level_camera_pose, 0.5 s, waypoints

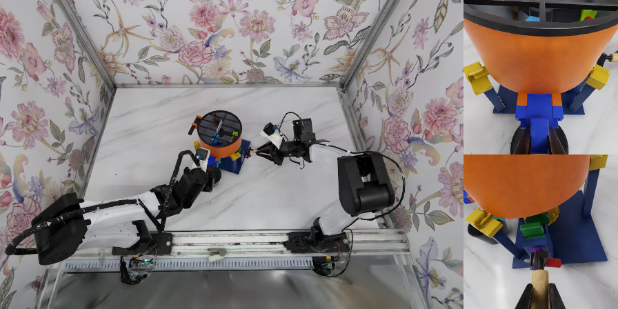R 110 803 475, -84 50 20, 35 22 91, 14. L -81 777 398, 31 46 83, 94 -2 -34, 14. Camera 903, 0 87 50, 100 0 0
R527701369416550520535522591014 L480694349531546583594498466014

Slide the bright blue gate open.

R528702371415549517532525591000 L479695349531547583594498466011
